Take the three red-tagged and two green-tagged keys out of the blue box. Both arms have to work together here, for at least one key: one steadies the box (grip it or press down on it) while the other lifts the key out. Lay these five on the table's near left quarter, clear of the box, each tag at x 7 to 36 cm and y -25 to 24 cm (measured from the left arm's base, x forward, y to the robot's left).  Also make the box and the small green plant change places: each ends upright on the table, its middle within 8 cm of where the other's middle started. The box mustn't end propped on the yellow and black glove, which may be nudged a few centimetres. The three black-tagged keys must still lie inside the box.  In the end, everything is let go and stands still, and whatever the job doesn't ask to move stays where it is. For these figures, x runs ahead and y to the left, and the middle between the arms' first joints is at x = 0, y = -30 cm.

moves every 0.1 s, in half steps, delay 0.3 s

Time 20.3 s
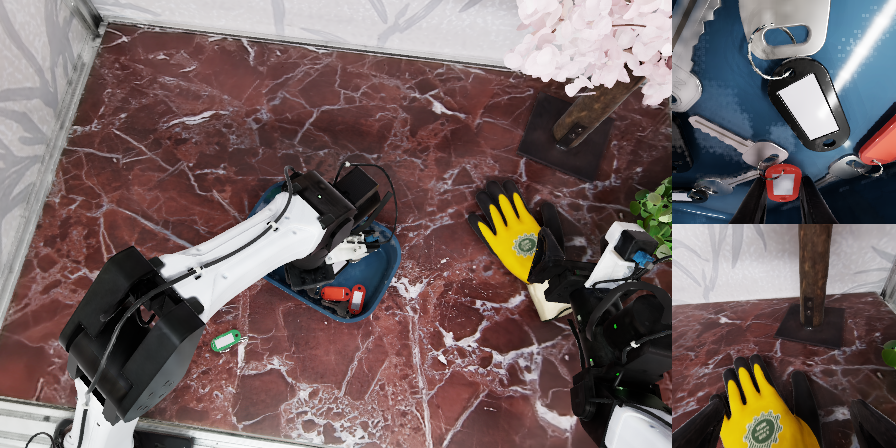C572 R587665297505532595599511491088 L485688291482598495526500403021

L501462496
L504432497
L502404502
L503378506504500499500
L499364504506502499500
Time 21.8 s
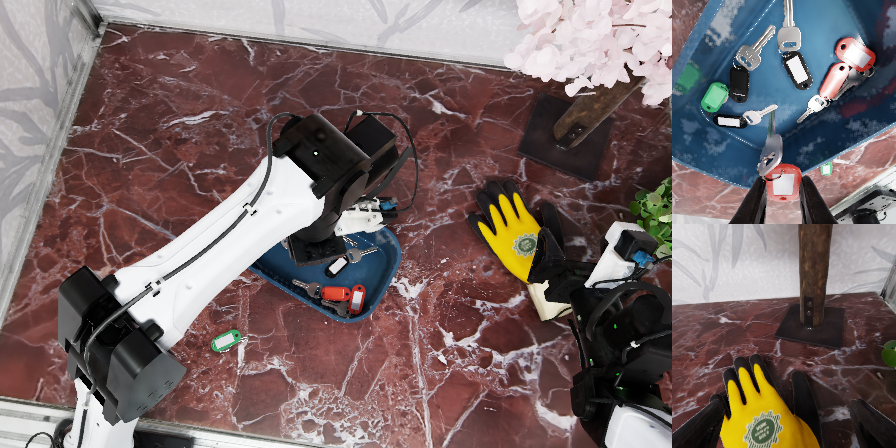C572 R587665297505532595599511491088 L489661294485599495527499404021

L494454499510502497500
L496464501508502497500
L498480500
hold
L498508500
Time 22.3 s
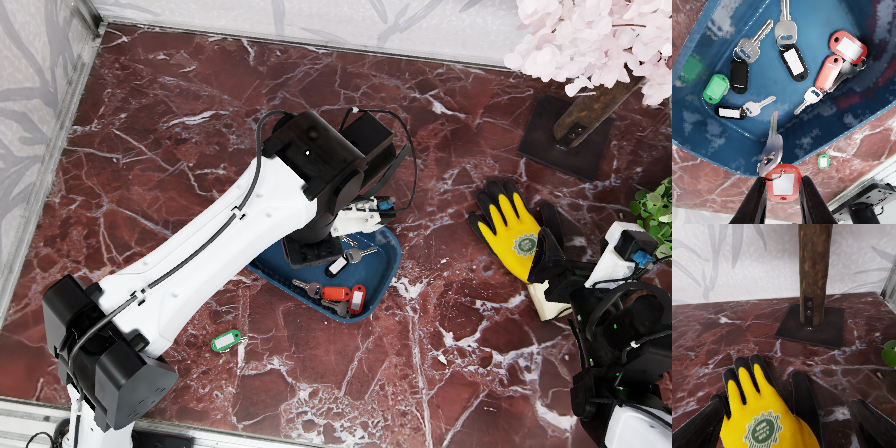C572 R587665297505532595599511491088 L488656293486599496527500404021

L498510502
L500510502
L500510500
L500510500
L500508500
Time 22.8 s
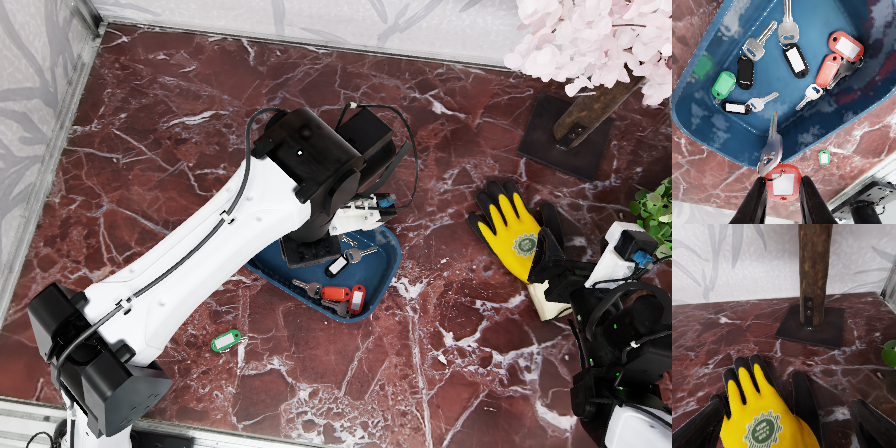C572 R587665297505532595599511491088 L488654293487599498527502404021

L500508500
L500508500
L500508500
L482510490498504502500
L465510479498510502500
L443506468498516502500
L435482467504520497500
L435470473507520493500
L436486477507522493500
L436508477505526495500
L438524475503526495500
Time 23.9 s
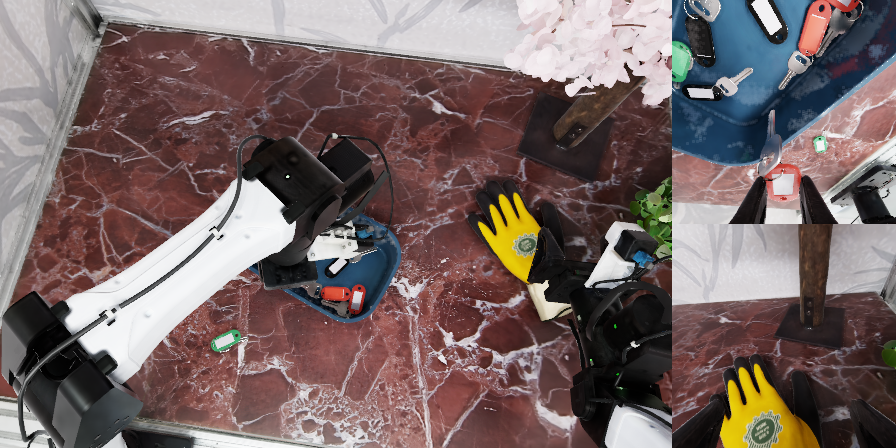C572 R587665297505532595599511491088 L479659285480598493520497402021

L449540483505526495500
L462550491507526493500
L471558498509526491500
L469558498511524490500
L465554497510522488500
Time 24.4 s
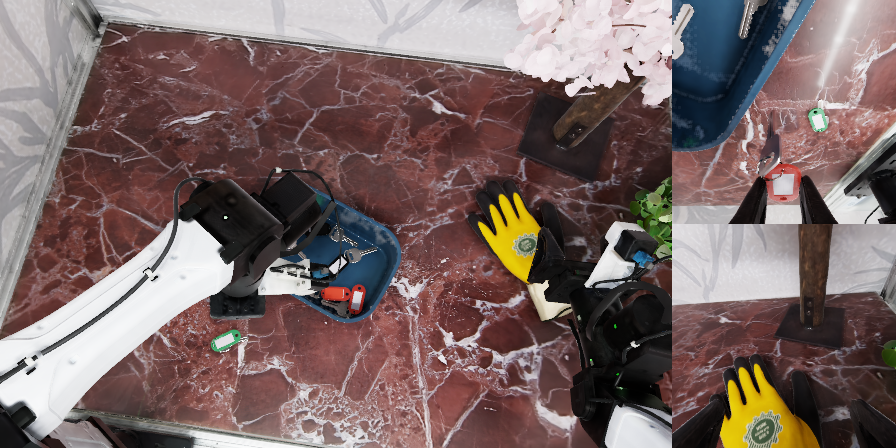C572 R587665297505532595599511491088 L464664276478597493506495400021

L474534504512518488500
L470524500512516488500
L461520494511514490500
L462516491507510493500
L458526486504508497500
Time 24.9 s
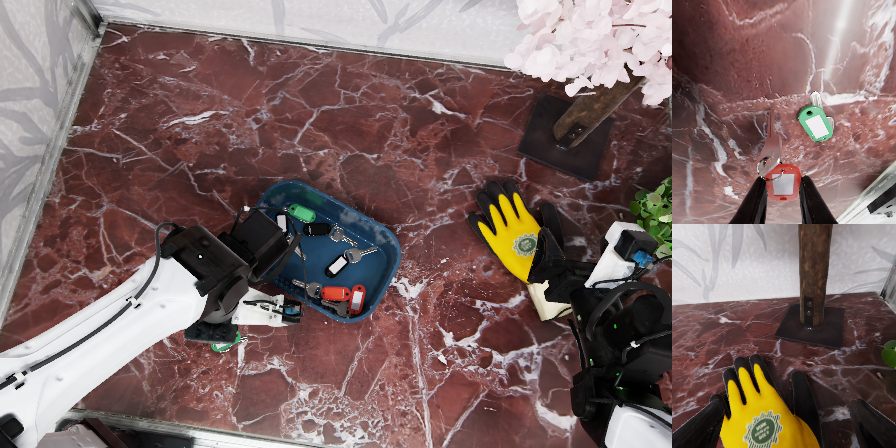C572 R587665297505532595599511491088 L455677271479598496493494400021

L462530487504508497500
L459530486507508495500
L462528489507506495500
L478524499507504495500
L491518507507504495500
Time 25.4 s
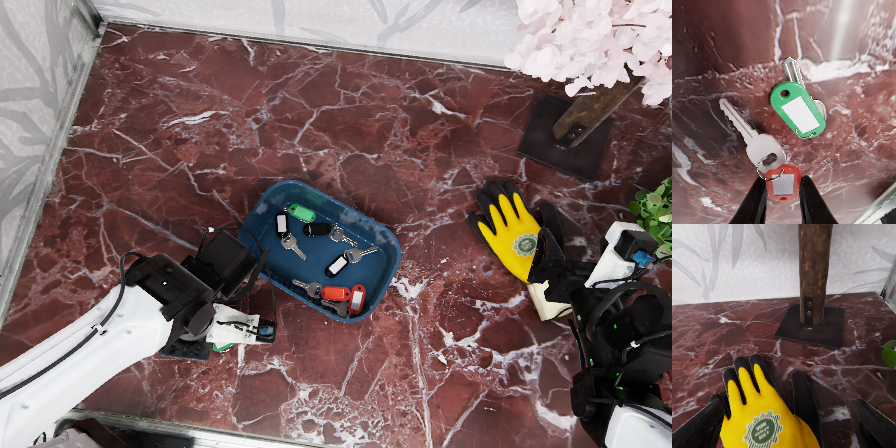C572 R587665297505532595599511491088 L446683265480598497489495401021

L500508514507502495514
L502502514507502495513
L504498512505500495507
L501498506
L501496504
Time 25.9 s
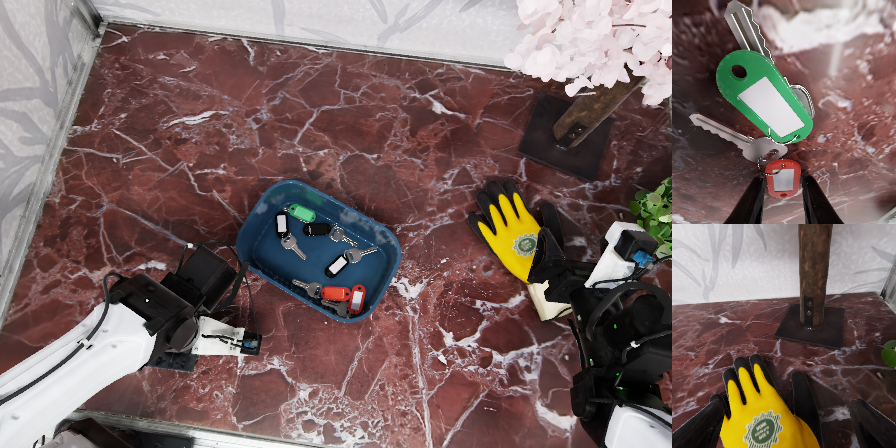C572 R587665297505532595599511491088 L441688263481598499487496401030

L501496504
L501474504
L503454504
L523424507499504494495
L546400513498510488495
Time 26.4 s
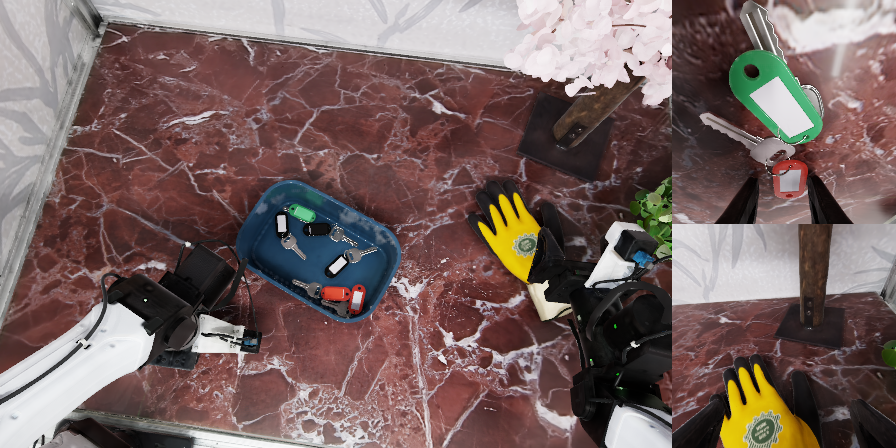C572 R587665297505532595599511491088 L441688264482598501487498401034

L575396517493514481494
L592402509488518475494
L595430502485518478494
L590458497481518483494
L589476497482518485494
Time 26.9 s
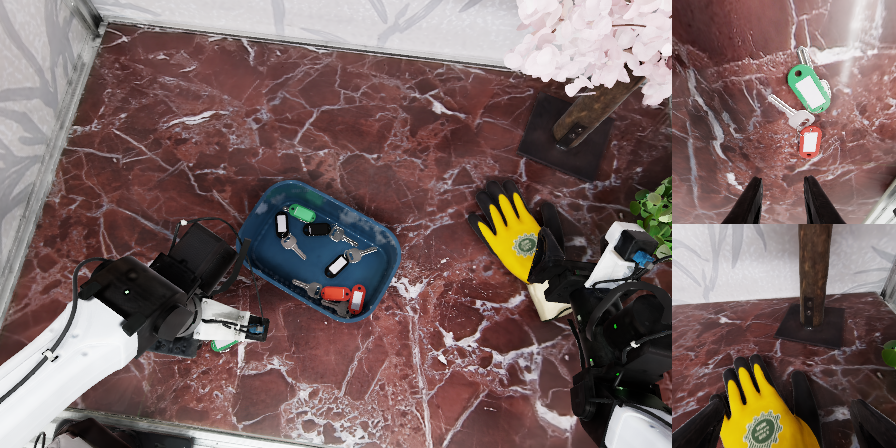C572 R587665297505532595599511491088 L449672269490599506483504402026

L589490503484516486494
L596496508488516486494
L599504512490514485494
L601508513490514485495
L602508517491514483495
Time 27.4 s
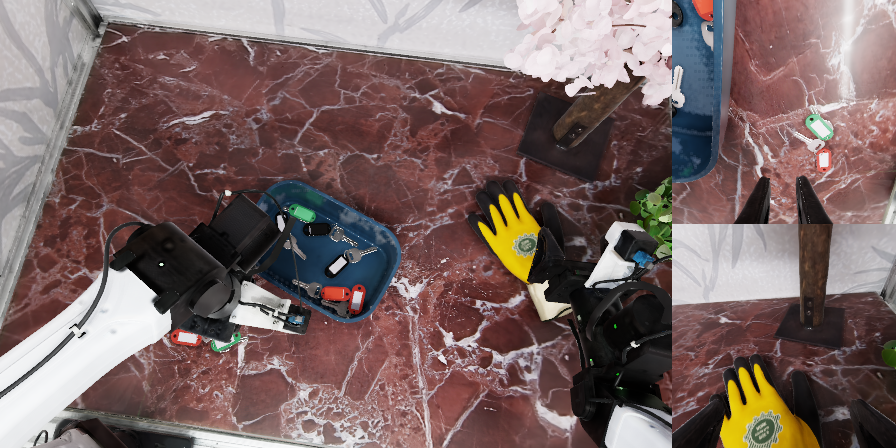C572 R587665297505532595599511491088 L466665273500600500472500404016

L606508521493514483495
L579504513494510487500
L579508513494510485500
L583512512494512485500
L593516515494516485500
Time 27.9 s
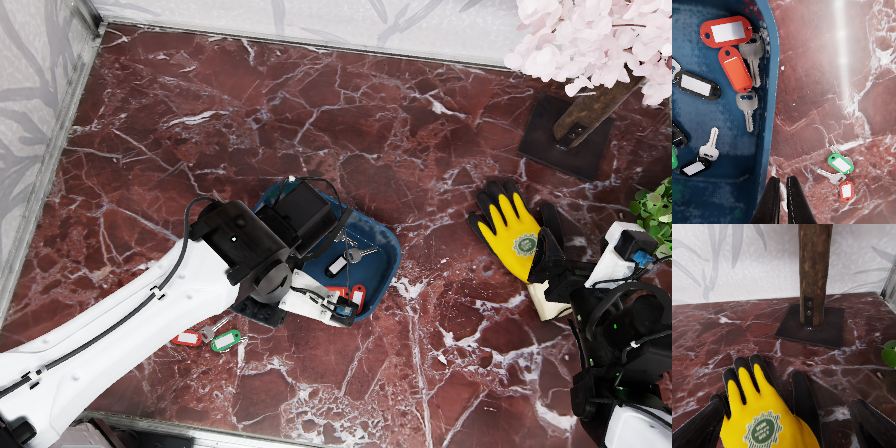C572 R587665297505532595599511491088 L482667276505600495463497407002

L578514509494514487500
L557526504494508489500
L538532500495504491500
L535538501497504492500
L530542498495504495500
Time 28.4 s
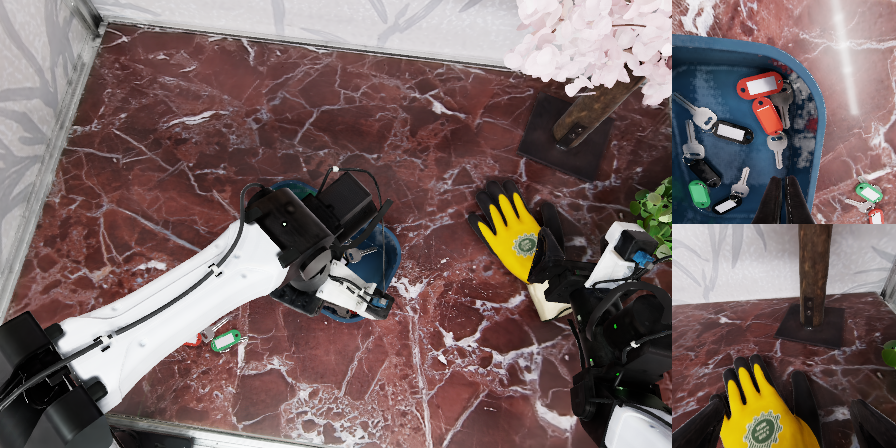C572 R587665297505532595599511491088 L494670279510599492457498410001

L525540494495504497500
L523536493495502497500
L519528491495502497500
L517526491495502497500
L515528490493502497500
